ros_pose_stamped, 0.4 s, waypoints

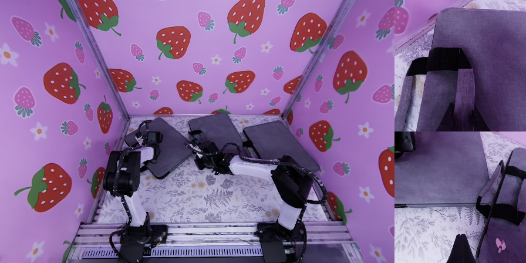R 335 68 118, 55 51 -66, 68 -73 0, 0. L 425 370 56, 51 51 -69, 69 -72 -2, 19. Camera -123 63 879, 64 0 -77, -1 -100 -1
right_pose: {position: {x: 0.3346, y: 0.0679, z: 0.1181}, orientation: {x: -0.847, y: -0.335, z: -0.385, w: 0.150}}
right_gripper: {position: 0.0000}
left_pose: {position: {x: 0.4251, y: 0.3698, z: 0.0555}, orientation: {x: -0.854, y: -0.341, z: -0.362, w: 0.154}}
left_gripper: {position: 0.0194}

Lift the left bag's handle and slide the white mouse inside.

left_pose: {position: {x: 0.4201, y: 0.3679, z: 0.0477}, orientation: {x: -0.862, y: -0.340, z: -0.346, w: 0.147}}
left_gripper: {position: 0.0133}
